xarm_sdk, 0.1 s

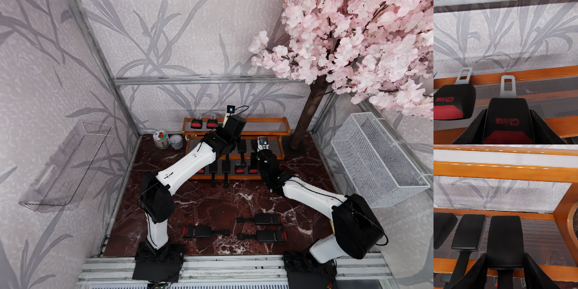R 412 -105 204, 92 8 -38, 10 -99 3, 46. L 458 39 311, 89 -1 -46, -3 -100 -4, 50. Camera -125 51 905, 63 5 -77, 6 -100 -1
right.set_servo_cartesian([412.4, -104.8, 203.6, 175.2, -67.9, 10.1])
right.set_gripper_position(417)
left.set_servo_cartesian([457.8, 39.5, 311.5, -175.0, -62.4, -6.4])
left.set_gripper_position(459)

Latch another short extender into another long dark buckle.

right.set_servo_cartesian([342.8, -94.9, 226.9, 177.8, -67.7, 23.9])
right.set_gripper_position(0)
left.set_servo_cartesian([382.1, 35.7, 341.1, -181.4, -66.6, -17.3])
left.set_gripper_position(76)
